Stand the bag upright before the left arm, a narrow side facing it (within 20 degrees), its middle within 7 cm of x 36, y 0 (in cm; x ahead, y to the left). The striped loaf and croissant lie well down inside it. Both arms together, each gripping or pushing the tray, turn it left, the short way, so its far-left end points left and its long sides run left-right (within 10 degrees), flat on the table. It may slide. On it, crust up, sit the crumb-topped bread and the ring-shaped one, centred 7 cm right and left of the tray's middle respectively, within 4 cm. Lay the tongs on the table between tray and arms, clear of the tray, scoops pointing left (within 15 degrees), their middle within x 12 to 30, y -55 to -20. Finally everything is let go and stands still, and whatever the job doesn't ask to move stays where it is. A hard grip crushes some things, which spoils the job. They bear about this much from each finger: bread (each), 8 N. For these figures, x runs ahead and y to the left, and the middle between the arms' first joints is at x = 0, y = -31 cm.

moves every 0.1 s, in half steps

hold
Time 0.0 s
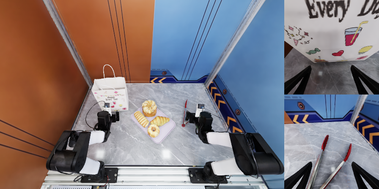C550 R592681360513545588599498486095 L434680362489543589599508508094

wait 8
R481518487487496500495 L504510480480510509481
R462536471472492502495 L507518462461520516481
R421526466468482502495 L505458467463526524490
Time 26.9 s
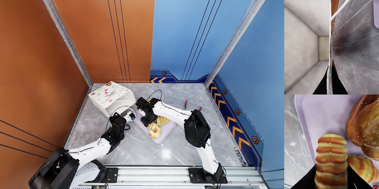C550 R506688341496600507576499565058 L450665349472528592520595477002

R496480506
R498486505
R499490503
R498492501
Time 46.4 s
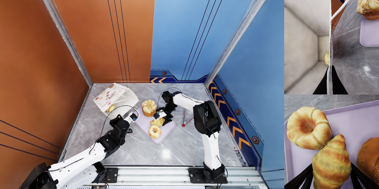C550 R527694347459587473445500584078 L458658341482532593545587478002

R501514497497500499495
R501512497497500499495
R501514497497500499495
R501512497
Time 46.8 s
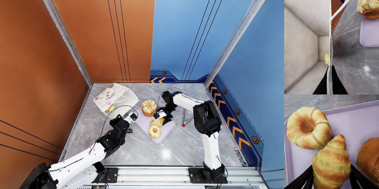C550 R527694347459587473445500584072 L458658341482532593545587478002

R501512497
R501512497
R501512497
R501510497
R501510497
R501510497
R501508497
R501508497
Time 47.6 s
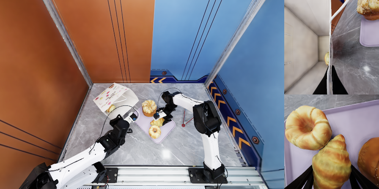C550 R527695347458587473445500584072 L458658341482532593545587478002

R502506499
R502504499
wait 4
R503492497
R505484496497500497500
R504476498499500498500
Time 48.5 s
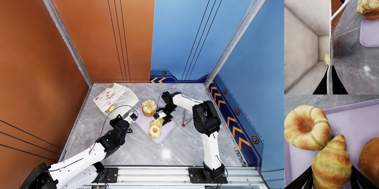C550 R527696347458586472446501584072 L458658341482532593545587478002

R502470499
R502470499
R501472502
R500474504
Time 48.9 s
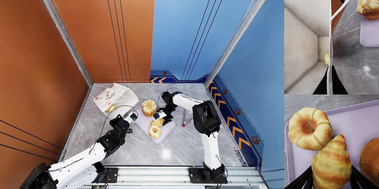C550 R527695346459586471446503584072 L458658341482532593545587478002

R501476506
R499476507
R499476507
R499478507
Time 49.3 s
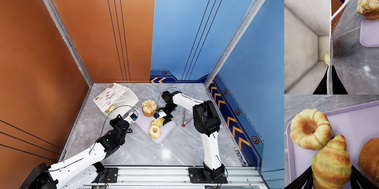C550 R527694347459586471446503584072 L458658341482532593545587478002

R500484504
R501488502
R498490501
R499490503
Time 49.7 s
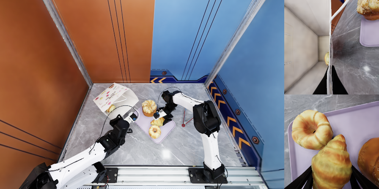C550 R527693347460587470445503584072 L458658341482532593545587478002

R499490503
R499490503
R499490503
R499490503
R499494503
hold
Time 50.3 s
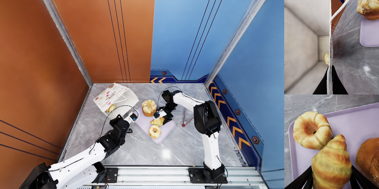C550 R527692347459587471445502584072 L458658341482532593545587478002

hold
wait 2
R504480494497502497500
R507460486491504495500
R500432496495512494500
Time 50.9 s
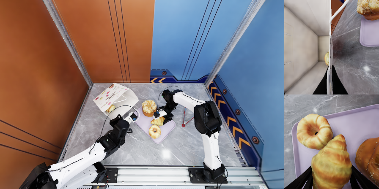C550 R527689347460587471446503584072 L458658341482532593545587478002

R492410506502520495500
R485418505505528491500
R480434500504534489500
R474454492499540487500
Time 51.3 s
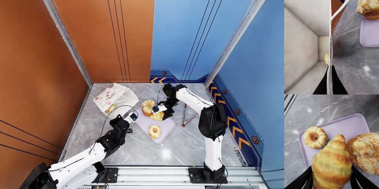C550 R525675348459589480457500590072 L458658341482532593545587478002

R472466491497546488500
R469466495499548489500
R467460495504546494500
R470468501505548496500 L496494502504498500499
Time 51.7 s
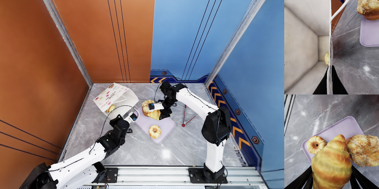C550 R520667346460591489476501597072 L458658341482532593545587478002

R473476508503552497500 L495486503507496501499
R470476507503552501500 L503494505508494507499
R463468502504552505500 L512504508507494515499
R464468503505550506500 L525516511504496522499
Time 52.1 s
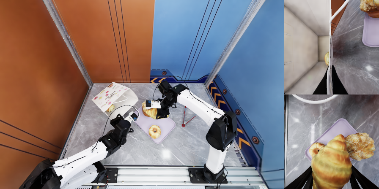C550 R516661345459591500499500600072 L458659342478530593541589481002

R466468511506550508500 L532518512504498527499
R465468519504556514500 L534516513504498527499
R462468522504562518500 L534512513505496526499
R455458512504562522500 L534512511505498524499
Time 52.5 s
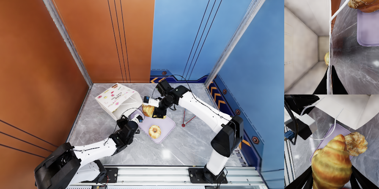C550 R512655344457590511524500597072 L464665344474528592526594478002

R449446504507560525500 L533518509502498523499
R455450503507546525500 L520510504502498514499
R460460505507536521500 L510500502503498507499
R474482516507524515500 L499492498
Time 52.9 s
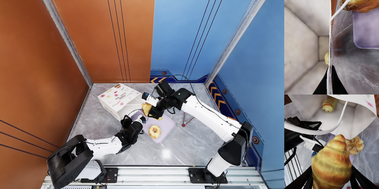C550 R507647341453585521543501590072 L467667345472527592519596478002

R481498520504516509500 L499492498
R470510531505510506500 L499496498
R459514541505508506500 L499496498
R434522563507504506500
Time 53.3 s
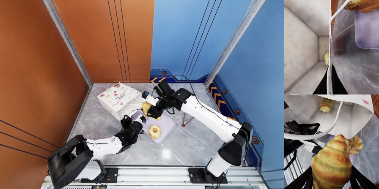C550 R507646341453585523547503588072 L467667345471526592519596479002

R413528584507504506500
R404536588507502506500
R407540580507502506500
R419540564509502505500
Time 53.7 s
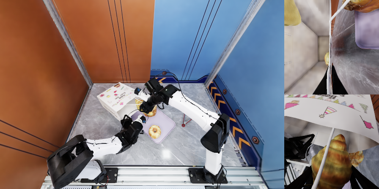C550 R495651352452585523548502588072 L467666345471525592518596480002

R427538551509502505500
R434544539507502506500
R435548536507502506500
R439550535506502504500
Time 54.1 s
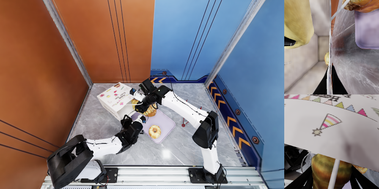C550 R489655355452585523547502588072 L467666345471525592518596480002

R441550534506502504500
R452536531507502506500
R463526524507502506500
R469516523507502506514
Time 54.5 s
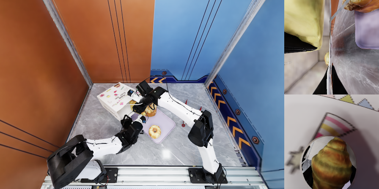C550 R485659356453585523548502588074 L467666345471525592518596480002

R471514522507502506514
R471516522507500506508
R472520522507500506500
R478522519504500505500
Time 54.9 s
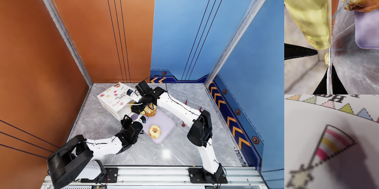C550 R483660358452584525548501588085 L467666345471525592518596480002

R484514514
R493506508
R497500503
hold
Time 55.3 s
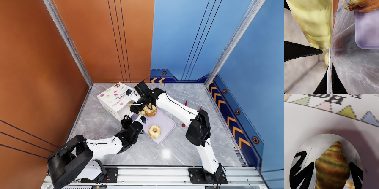C550 R481661359451583526548501588085 L467666345471525592518596480002

hold
R503502497
R503502497
R503502497
R503502497
R503502497
R503502497
R503502497
R504502498
R503502497
R503502497
hold
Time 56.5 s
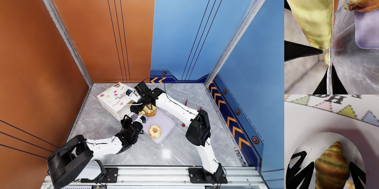C550 R481662359451583526548501588085 L467666345471525592518596480002

hold
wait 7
R515484489499500498500
R531470477497500495500
R548446467
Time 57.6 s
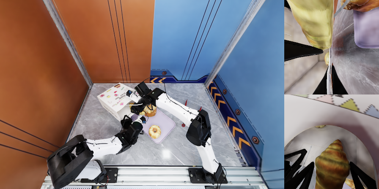C550 R483662357452585524548502588085 L467667345471526592517596479002

R561418461
R578400455501504502500 L496510495495500503499
R589392450502506504500 L491524489488500508499
R604408448497518503500 L488514488484498503499
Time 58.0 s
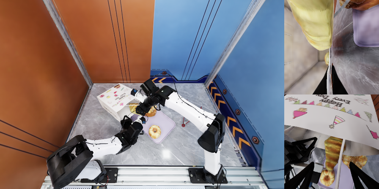C550 R493648349453585524549502587085 L466668344471527592516596477002

R608424452495530503500 L489500490481496498499
R593468464488540499495 L490480493481492491499
R578500477485544496495 L495464498483490486499
R559524495482548495495 L495464498483490486499
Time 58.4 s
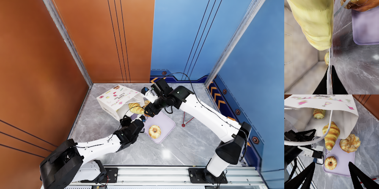C550 R505641342456585528560506580081 L466665343471534589521593471002

R553534504480552496495 L489472496480488490499
R555536505480562496495 L489480494479488492499
R563536502483568497495 L491482495481488491499
R567536498485568496495 L489484496482488489499
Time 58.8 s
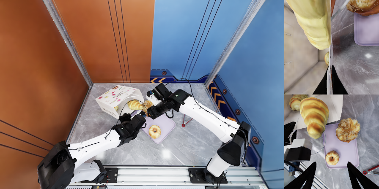C550 R513652340469591526581512557074 L467658343469543585531589466002

R565534498487564495495 L488484497482486489499
R555522505492560497495 L485488496478484486499
R549516510496558500495 L484492494475484485499
R553520509497564497495 L482488499472480478499
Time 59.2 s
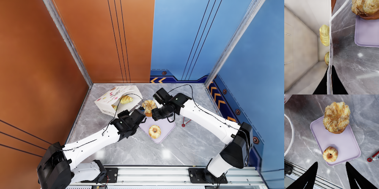C550 R520658338479594526594512532067 L466654344469552580543582463002

R559526508498570496495 L479484503470476472499
R564534506499570494495 L479474507470472468499
R567542502498568492495 L481470507471470465499
R561532507502564495495 L479474503471470465499
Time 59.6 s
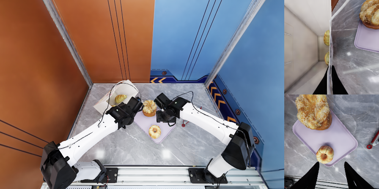C550 R528665336491596525600508505061 L463647347470564571561570463002

R552520513507560497495 L476480500469472466499
R551516516512562497495 L474486497470472463499
R555520514514568496495 L474486497472470462499
R565532512515576493495 L473490495475470461499
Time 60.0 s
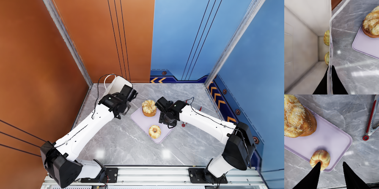C550 R535672335503596526596505473053 L459639349476576560581550470002

R574542508516580491495 L474492492477470460499
R579548503515578489495 L470498487479470459499
R579552499514574487495 L470498487482470460499
R567542502512560488495 L468502484482470460499
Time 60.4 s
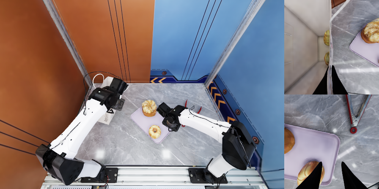C550 R545682332517595525581501441046 L453637349483584552594530483002

R554536504509546487495 L467500482485470458499
R537520509508530490495 L464494484488470459499
R528512509506518489495 L462488484492470459499
R522506510504512489500 L466486485497476466499
